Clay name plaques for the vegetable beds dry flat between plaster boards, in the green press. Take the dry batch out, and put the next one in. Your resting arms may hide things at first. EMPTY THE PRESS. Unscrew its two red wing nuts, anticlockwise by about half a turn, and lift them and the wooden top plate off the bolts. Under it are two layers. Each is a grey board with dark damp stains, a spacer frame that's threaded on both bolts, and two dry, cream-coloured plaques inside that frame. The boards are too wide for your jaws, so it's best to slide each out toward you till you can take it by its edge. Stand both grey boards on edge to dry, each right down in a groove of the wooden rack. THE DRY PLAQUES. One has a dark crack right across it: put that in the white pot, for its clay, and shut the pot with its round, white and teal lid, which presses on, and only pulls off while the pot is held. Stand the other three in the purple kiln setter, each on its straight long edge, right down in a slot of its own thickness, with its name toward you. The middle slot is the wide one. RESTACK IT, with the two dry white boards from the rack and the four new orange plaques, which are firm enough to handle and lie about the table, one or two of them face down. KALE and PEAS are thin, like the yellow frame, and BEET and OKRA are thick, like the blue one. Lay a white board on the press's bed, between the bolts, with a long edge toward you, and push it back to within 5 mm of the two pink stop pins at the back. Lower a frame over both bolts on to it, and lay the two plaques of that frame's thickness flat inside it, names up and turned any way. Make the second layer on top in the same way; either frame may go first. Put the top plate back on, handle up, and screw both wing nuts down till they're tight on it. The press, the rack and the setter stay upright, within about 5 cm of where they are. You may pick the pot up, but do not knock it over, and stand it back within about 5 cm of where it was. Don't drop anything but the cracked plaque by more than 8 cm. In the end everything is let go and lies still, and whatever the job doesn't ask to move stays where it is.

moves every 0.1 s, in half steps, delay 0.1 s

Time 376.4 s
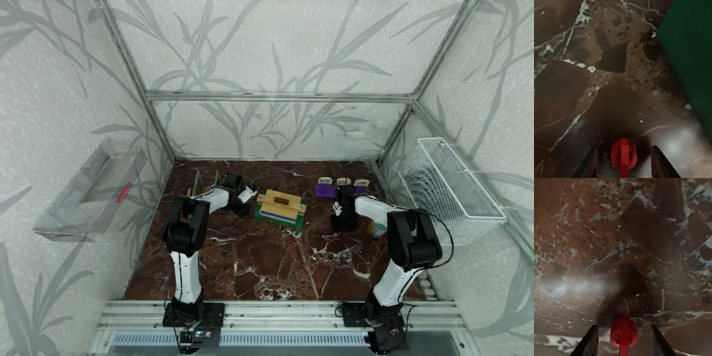C551 R580721353499600504600501502041 L477721382528592528571499430042

hold
R500498500500500500460 L500500500500498500460
R500498500500500500460 L500500500500500500460
R500498500500500500480 L500500500500500500479
R500498500500500500480 L500500500500500500480
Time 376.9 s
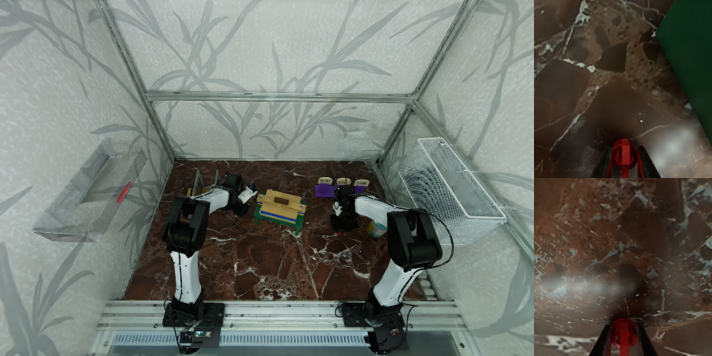C551 R580721353499600504600501502020 L477721382528592528571499430020

R500498500500500500480 L500498500500498500480
hold
R502498491496500499490 L500500494497500500490
R502496483491500498490 L497502489495500503490
R504478477489500498490 L493488483492498503490
R504460474486500498490 L492476479489496503490
R499424477489502498490 L487454467485488505490
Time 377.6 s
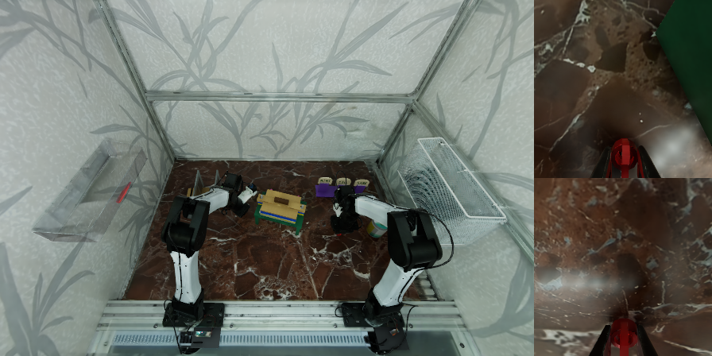C551 R580720351499600499600501502020 L477721381528592527571499430020

R492392488493502499490 L485432460481482507490
R472360499499500499490 L483394441482472508490
R453344501499496499490 L484362432489464509490
R434342508500494500490 L482338412491458510490
